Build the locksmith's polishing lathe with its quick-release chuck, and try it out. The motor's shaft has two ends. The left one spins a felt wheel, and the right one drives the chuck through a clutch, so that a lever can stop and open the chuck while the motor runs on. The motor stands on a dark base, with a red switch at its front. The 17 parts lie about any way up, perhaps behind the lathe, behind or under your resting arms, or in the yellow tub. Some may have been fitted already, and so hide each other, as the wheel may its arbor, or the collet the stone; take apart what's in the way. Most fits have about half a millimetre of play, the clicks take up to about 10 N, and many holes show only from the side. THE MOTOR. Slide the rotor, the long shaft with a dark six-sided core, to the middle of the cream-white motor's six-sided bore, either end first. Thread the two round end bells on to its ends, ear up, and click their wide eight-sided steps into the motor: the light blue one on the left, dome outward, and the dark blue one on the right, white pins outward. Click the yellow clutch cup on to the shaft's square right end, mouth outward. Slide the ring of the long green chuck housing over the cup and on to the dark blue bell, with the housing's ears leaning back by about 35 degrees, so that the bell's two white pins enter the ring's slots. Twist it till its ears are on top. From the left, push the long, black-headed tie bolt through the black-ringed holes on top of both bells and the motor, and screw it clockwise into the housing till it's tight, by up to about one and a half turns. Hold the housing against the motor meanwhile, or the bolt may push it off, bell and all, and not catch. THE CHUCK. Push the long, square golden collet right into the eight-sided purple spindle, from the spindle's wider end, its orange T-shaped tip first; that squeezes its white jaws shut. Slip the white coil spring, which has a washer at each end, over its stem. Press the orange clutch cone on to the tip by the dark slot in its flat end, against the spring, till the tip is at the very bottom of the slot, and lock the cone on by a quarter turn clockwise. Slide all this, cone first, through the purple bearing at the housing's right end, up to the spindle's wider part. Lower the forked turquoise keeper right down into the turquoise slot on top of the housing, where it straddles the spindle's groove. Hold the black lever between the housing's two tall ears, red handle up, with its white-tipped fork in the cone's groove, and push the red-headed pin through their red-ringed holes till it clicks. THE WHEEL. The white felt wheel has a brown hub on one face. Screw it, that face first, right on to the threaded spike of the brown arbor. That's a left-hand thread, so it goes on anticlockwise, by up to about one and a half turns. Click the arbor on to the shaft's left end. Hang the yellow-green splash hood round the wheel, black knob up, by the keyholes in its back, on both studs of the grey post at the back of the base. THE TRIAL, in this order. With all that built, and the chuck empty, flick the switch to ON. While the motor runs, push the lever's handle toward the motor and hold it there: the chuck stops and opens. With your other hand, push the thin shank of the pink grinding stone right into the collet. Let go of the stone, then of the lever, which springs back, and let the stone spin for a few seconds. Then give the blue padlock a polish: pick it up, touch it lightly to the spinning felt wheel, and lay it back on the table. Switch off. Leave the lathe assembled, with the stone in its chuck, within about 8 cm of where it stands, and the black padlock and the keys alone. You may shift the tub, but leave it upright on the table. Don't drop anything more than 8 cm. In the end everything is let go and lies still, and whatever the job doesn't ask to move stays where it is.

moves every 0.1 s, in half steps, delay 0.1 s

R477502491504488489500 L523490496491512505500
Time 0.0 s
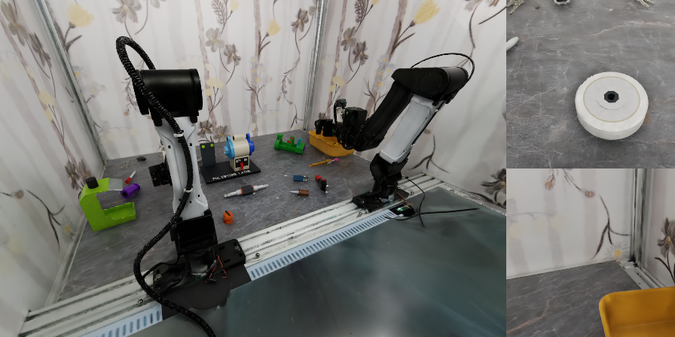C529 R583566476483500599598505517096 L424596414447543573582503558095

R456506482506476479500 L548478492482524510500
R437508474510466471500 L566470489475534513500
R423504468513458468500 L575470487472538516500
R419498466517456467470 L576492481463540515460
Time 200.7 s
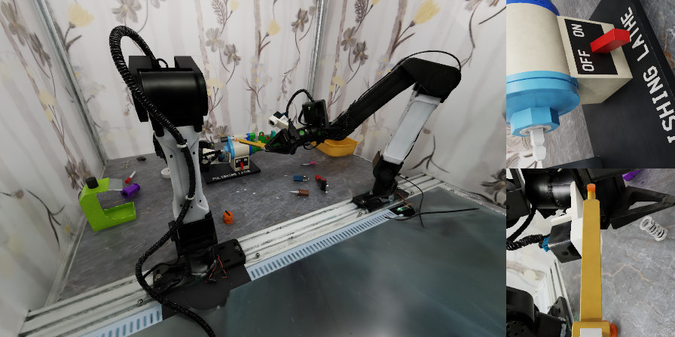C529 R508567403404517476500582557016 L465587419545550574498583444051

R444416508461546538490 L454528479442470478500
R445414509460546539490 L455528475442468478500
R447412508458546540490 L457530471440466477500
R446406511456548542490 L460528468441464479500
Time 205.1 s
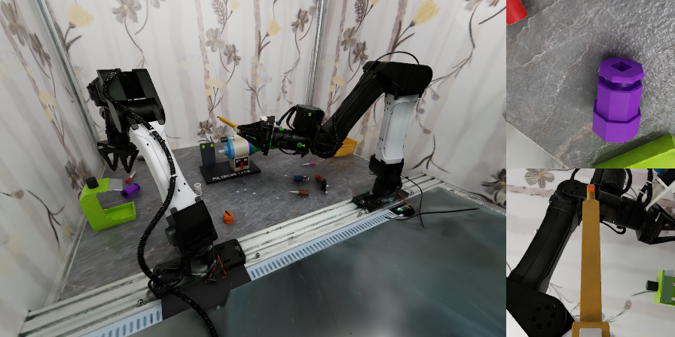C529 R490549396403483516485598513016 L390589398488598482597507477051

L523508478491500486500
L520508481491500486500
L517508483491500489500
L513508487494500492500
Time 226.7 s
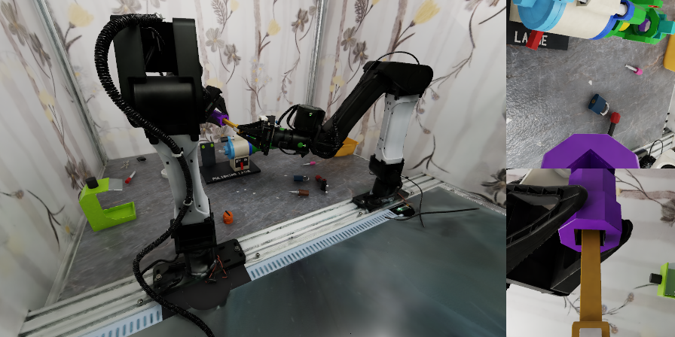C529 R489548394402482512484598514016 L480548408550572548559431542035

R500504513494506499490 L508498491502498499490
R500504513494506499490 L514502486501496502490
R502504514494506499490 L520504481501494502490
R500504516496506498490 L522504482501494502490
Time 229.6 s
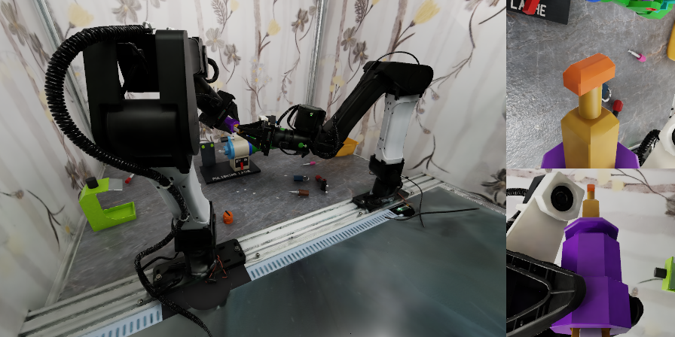C529 R490548392402481511483598513016 L490550398547572551559431542035

R502488540498518504490 L538514458481512487490
R502488543498518504490 L538516455480512485490
R502486546498520504490 L541516453479514484490
R503486547498520504490 L540516451479514484490
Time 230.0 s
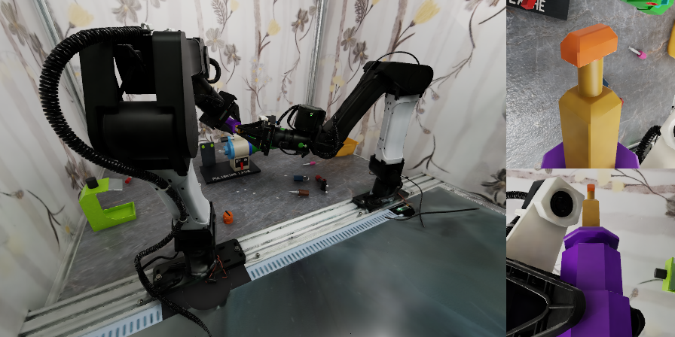C529 R490548392402481511483598513016 L491550397548572551559431542035

R503486547498520504490 L538516452477512485490
R503486547498520504490 L537516454477512485490
R503486547498520504490 L537516454477512485490
R503486547498520504490 L535516455477512485490
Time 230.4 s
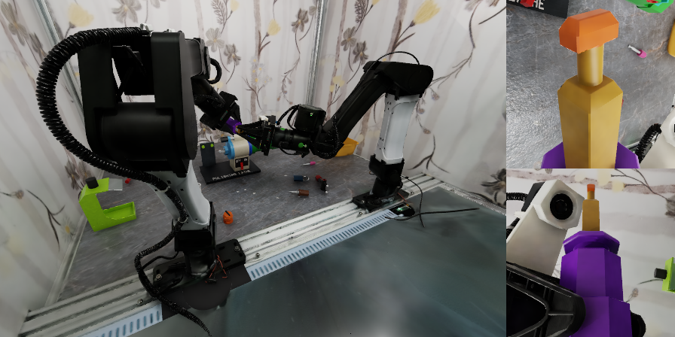C529 R490548392402481511483598513016 L491550397548572551559431542035

R503486547498520504490 L535514455479512484490
R503486547498520504490 L535516455477512485490
R503486547498520504490 L535516455477512485490
R503486547498520504490 L535516455477512485490
R503486547498520504490 L535516455477512485490
R503486547498520504490 L535514455479512484490
R501492523500510503490 L529510466483510488490
R500500500500500500490 L519506476489506493490
L511502485495504497490
L503496497500500500490
R501500504 L504496499502502499514
R501500504 L504498499499502498511
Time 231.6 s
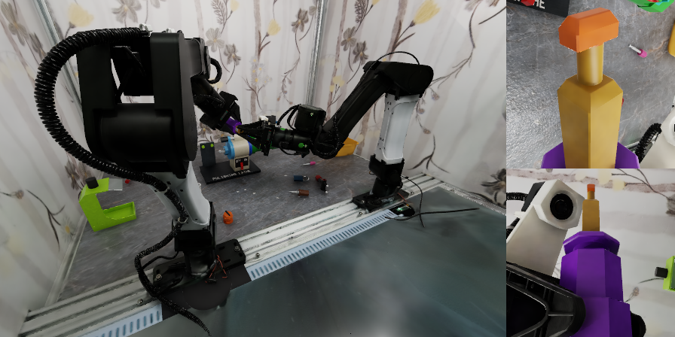C529 R490548392402481510483598513016 L491550397548572551559431542035

R499500506 L505498496499502498510
R502494499 L493496514504496502500
R502488499 L490498519505496503500
R502486493499498506490 L485496528509494505500
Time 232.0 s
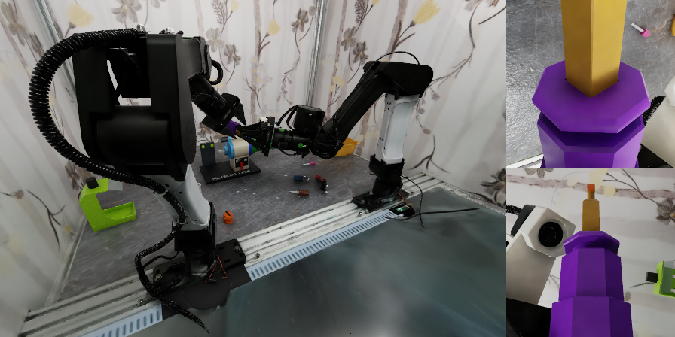C529 R490549394402484514486598514016 L494550391553573544558431544046

R501486489499496506490 L483496533511492507500
R503486487499494506490 L483494533511494507500
R510490497512496505490 L464480517509494511500
R517492502524496504490 L443466498506494513500
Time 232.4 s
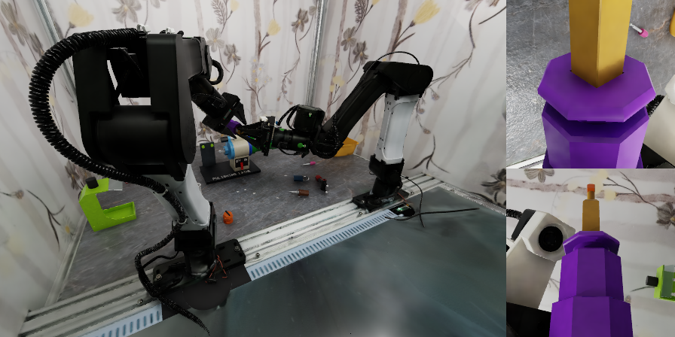C529 R490549395402483514485598514016 L493550393552572546558431543046

R520494502531496503490 L435456484503494513500
R525496508538496499490 L441492479493504519500
R529494513544498500490 L451538479479512525500
R528490508537496503490 L467552483477514522500
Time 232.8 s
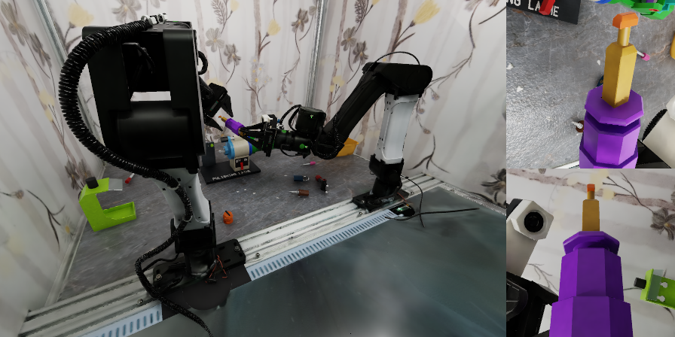C529 R492551397402484511487595530016 L483547393545576548563436544046

R526488507539496504490 L461560488476512525500
R528490505541496502490 L455560490477512529500
R525488505537496500490 L458552493481508527500
R528488508538498502490 L454562494477510529493
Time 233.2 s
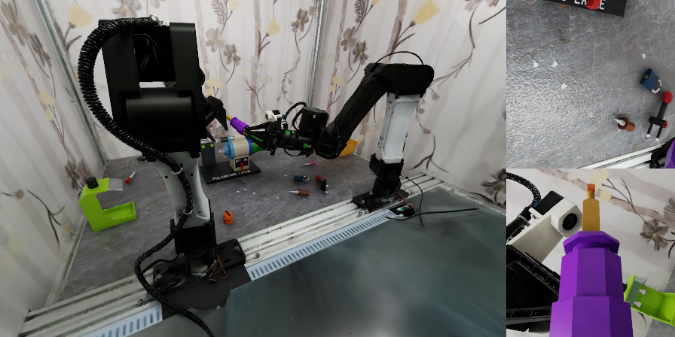C529 R496552400402483509489588546016 L478557393539585536572448546046

R528490508543496501490 L450570493476510530493
R525496505537496500490 L453562490478508526500
R526496507540496501490 L450570490475508529500
R528494505543496501490 L447570492474508532500
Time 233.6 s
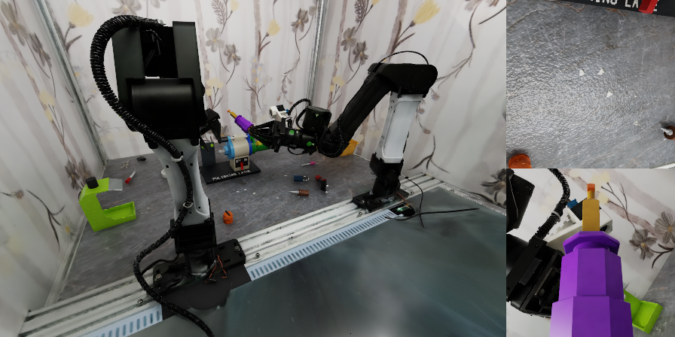C529 R499552403402483506490579561016 L472566393530592525580462547040

R525492505537498500490 L454562494479508528500
R526492507540498501490 L449566495477508529500
R528494505543496501490 L446570498477510532500
R526500507537498500490 L453558497479508528500
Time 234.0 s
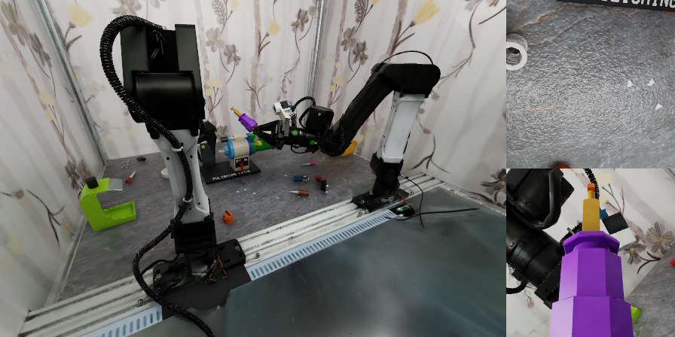C529 R502552406401483503491566574016 L465576393519597514586477546040

R526502507538498499490 L449566495476510530500
R526500507541496499490 L446566495476510533500
R525496505537496500490 L452558493477508529500
R528496508541496499490 L467538491484506521500
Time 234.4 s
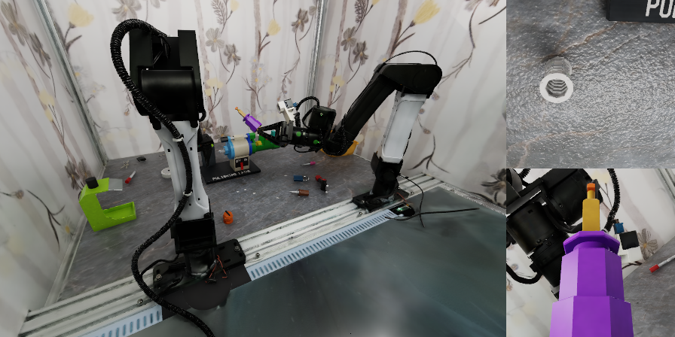C529 R506553409401485502493552585016 L459586394507600503589492544040

R529500507546496498490 L481514490490504513500
R534506513550498497490 L488504489494502508500
R533510514553498495490 L493504488492500506500
R533514512555498494490 L494504487494500505500
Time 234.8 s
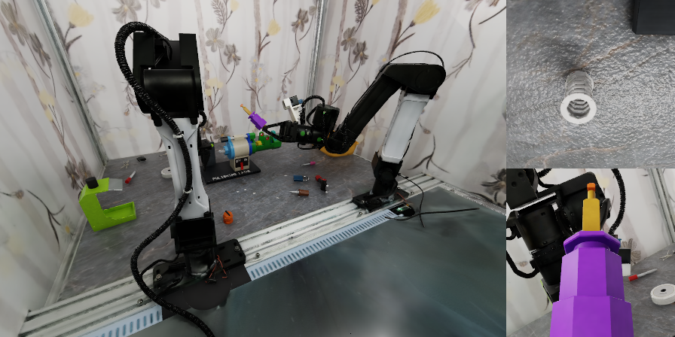C529 R510553413401485500495531595016 L457588394504600502590496543040

R533512512555498494490 L494504487494500505500
R533518512553496492490 L497504487493500504500
R532524513554496489490 L498502488494500502500
R532528513552498488490 L501502489
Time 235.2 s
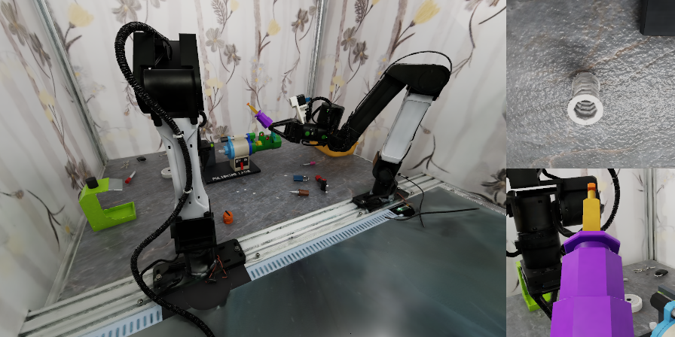C529 R515553417401486498497503600016 L456588394502600501591498542040

R532528510549498487490 L501502492
R533530512549496487490 L502502493
R530530514549496487490 L502502496
R529532513547496487490
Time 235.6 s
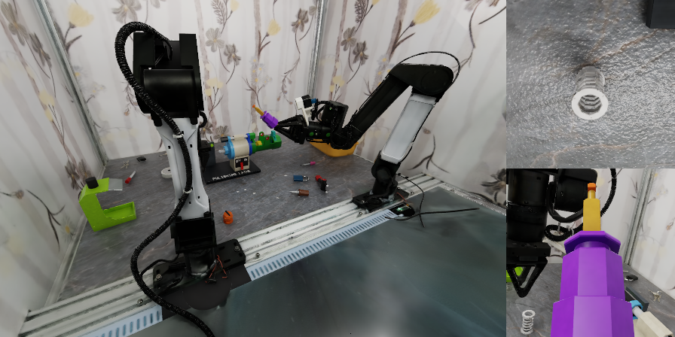C529 R520554422401489496499475597016 L456588392501600499591499542040

R526532507539496488490
R523528502532496489490
R515526496519496489490
R513526497514496488490
